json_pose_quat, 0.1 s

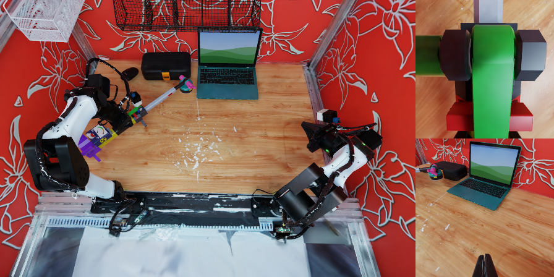R 250 -373 201, 82 50 -29, 52 -86 0, 0. L 301 292 114, 24 -22 -95, -73 -69 -3, 33. Camera -154 -33 869, 46 0 -89, 2 -100 1
{"right": {"position": [0.250, -0.373, 0.201], "rotation": [0.160, -0.773, -0.216, -0.575], "gripper": 0.000}, "left": {"position": [0.301, 0.292, 0.114], "rotation": [0.051, 0.904, -0.393, 0.157], "gripper": 0.033}}

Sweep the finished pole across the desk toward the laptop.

{"left": {"position": [0.281, 0.255, 0.098], "rotation": [0.069, 0.867, -0.474, 0.134], "gripper": 0.021}}
